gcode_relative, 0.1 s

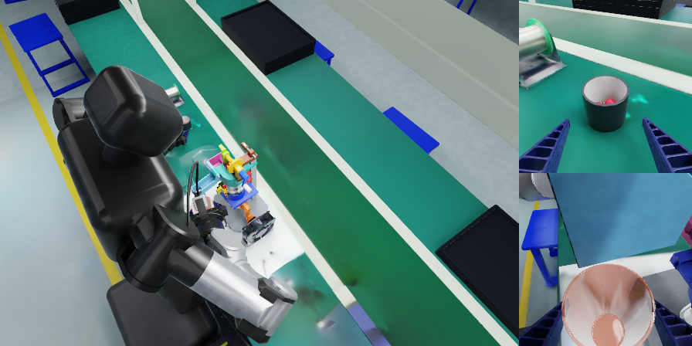R 158 34 132, 17 85 -50, 98 -19 1, 79. L 277 499 30, 81 54 -25, 55 -83 0, 75. Camera 26 -536 1228, 29 45 -84, 83 -55 0

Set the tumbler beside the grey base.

T1 G91 G1 X0.3 Y0.0 Z-0.1 A0.0 B0.0 C0.0 S102.4
T2 G91 G1 X0.0 Y0.0 Z0.0 A0.0 B0.0 C0.0 S75.4
